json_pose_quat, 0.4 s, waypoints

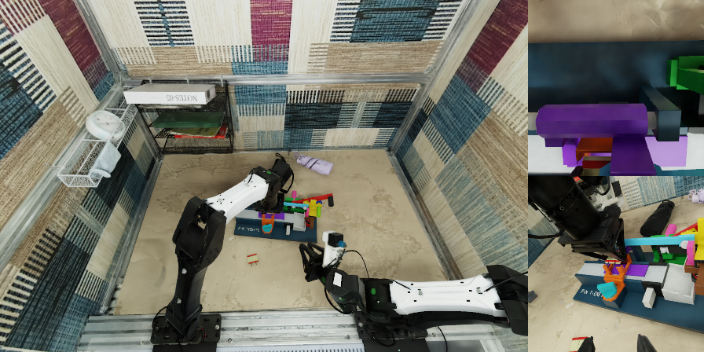R 181 -57 168, 87 43 -26, 30 -86 -42, 29. L 365 48 89, 23 -3 -97, -14 -99 0, 35. Camera -109 69 863, 63 0 -78, -2 -100 -1
{"right": {"position": [0.181, -0.057, 0.168], "rotation": [0.266, -0.793, -0.005, -0.548], "gripper": 0.029}, "left": {"position": [0.365, 0.048, 0.089], "rotation": [0.009, 0.991, -0.070, 0.114], "gripper": 0.035}}

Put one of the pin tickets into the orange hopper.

{"right": {"rotation": [0.267, -0.793, -0.005, -0.548]}, "left": {"position": [0.362, 0.051, 0.082], "rotation": [0.006, 0.992, -0.071, 0.103], "gripper": 0.032}}
